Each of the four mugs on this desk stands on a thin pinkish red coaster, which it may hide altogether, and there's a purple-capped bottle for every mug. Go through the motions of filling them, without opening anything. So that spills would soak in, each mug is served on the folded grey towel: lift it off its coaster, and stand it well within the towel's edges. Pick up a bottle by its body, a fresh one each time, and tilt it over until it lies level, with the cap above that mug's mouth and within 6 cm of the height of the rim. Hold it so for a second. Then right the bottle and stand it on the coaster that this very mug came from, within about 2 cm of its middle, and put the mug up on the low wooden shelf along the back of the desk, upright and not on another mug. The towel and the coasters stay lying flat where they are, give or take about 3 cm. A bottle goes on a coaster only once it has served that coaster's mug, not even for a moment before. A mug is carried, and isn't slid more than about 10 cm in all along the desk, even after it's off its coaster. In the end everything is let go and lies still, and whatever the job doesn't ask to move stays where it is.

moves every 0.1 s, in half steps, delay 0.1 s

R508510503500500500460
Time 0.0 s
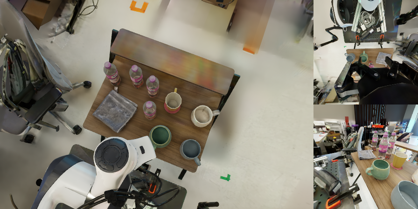C576 R476714252500600498408501540088e429629144

R515518507500500500460
R534540514502502500460
R553558522502504500469
R557562520502504500479
R563568522504508499489
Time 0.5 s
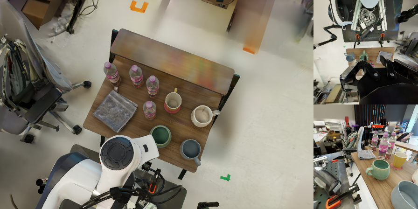C576 R479718254499600498409500541050e431628147

R569570523505510497500
R571574523507512497500
R560560517505510497500
R560562517507512497500
R562564519507514497500
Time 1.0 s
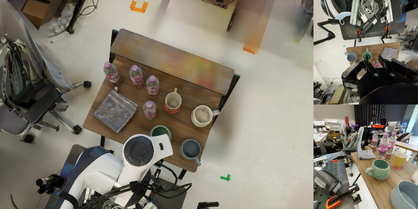C576 R489730258500600502412499548044e436625157

R567570520509516497500
R556560516506514499500
R556564516508516499500
R557566520510518500500
R561570523510522500500
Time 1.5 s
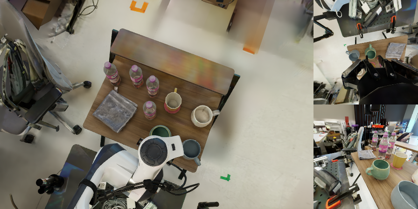C576 R499741262501600506416498554044e441625167

R550560517508520499500
R552564517508520499500
R555566520511522498500
R563570523511524498500
R554560518509520497500
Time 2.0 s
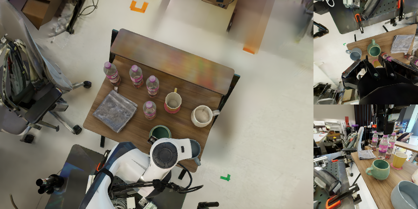C576 R509753265504599512422496562044e447625177

R556564516509522497500
R561564521509522496500
R569570523511524494500
R560558519509520496500
R562564519509520496500
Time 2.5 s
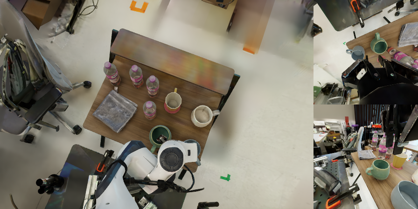C576 R517765268508598517430493571044e454628188

R564566520509520496500
R566566520511518494500
R558558518509514496500
R550552517507510495500
R544542516505506497500
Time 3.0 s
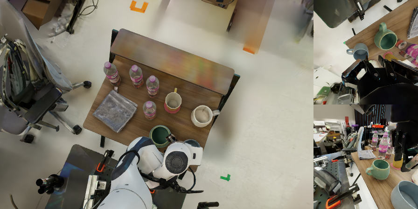C576 R526776270513597521439491579044e461633198

R538534515505504497500
R534528514
R530524512502502498500
R526520511
R525518511
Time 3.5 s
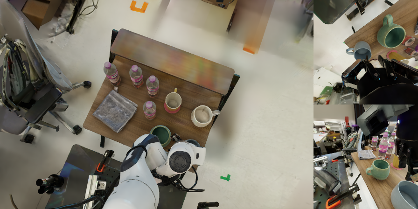C576 R531782271515597522441491580044e466637203

R523518510504500499500
R523518510
R521516508
R517510505
R513506506
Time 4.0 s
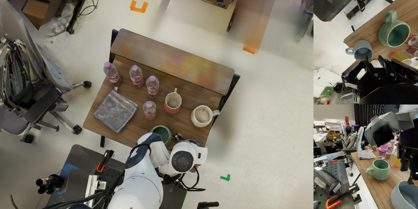C576 R533784272515596522442490581044e469639205

R511502506
R509500506
R509500504
R508502503
R506502501
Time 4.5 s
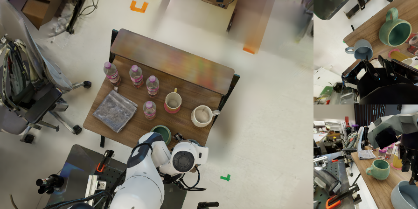C576 R534785272515596523442490581044e470640205

hold
hold
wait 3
R501524506
R502548511
R503568515
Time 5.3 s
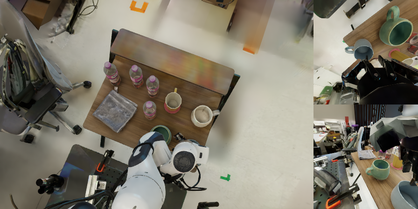C576 R535786273515596523441490580044e471641206

R505580517
R507572516
R510558514
R508534512
R507516507
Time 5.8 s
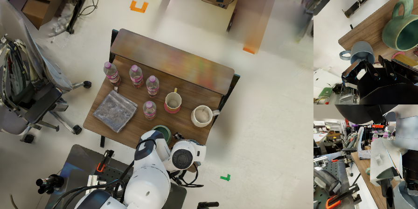C576 R534797274515596523441490580044e477648211

R505504505
R504498503
hold
hold
hold
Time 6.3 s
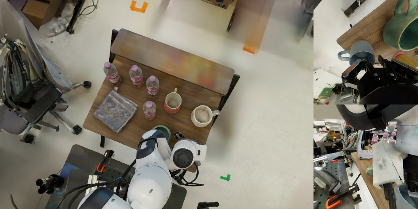C576 R535799275515596523442490580044e479650213

hold
R498498500500500500460
R498498500500500500460
R498498500498500500460
R498498500498500500470
R498498500498500500480
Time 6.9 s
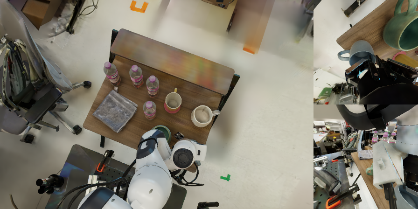C576 R535799275515596523441490580021e479650213

R498500500498502500489
R501500496498502500495
R501500496498502500495
R499500496500502500495
hold
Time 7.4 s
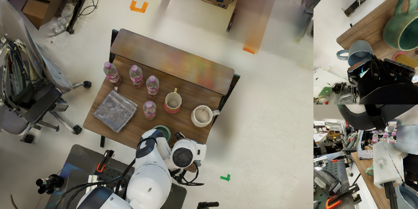C576 R535799276516596523441490580005e478650213

hold
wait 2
R498486498
R498474498
R492440497
R486404498
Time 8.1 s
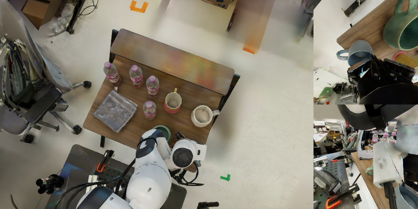C576 R536799276516596523442490581005e477649213

R460372499
R433350500
R396352502
R407392496
R391406495
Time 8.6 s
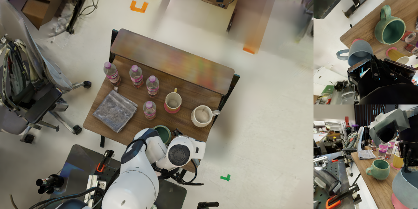C576 R530780277517596523443490582005e465639207

R397430496
R398442500
R397448508
R424460507
R427466511
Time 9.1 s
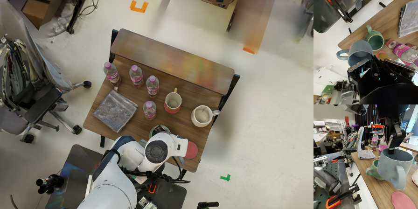C576 R512771279516596523443490582005e454631198

R426470517
R417470524
R431472520
R429476524
R430480528
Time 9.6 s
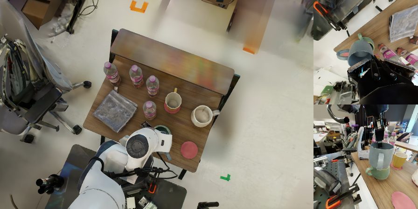C576 R498768283516596523443490582005e450629194

R423484533
R436484529
R433488535
R432492541
R424496549
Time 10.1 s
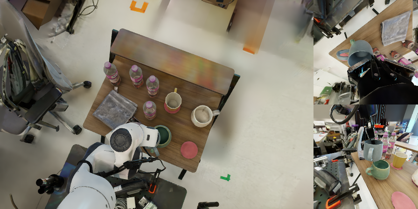C576 R485768288515596523443489582005e447629195

R437496546
R437502554498496498495
R440508562498496498495
R435514570497496495495
R446514563497496495495
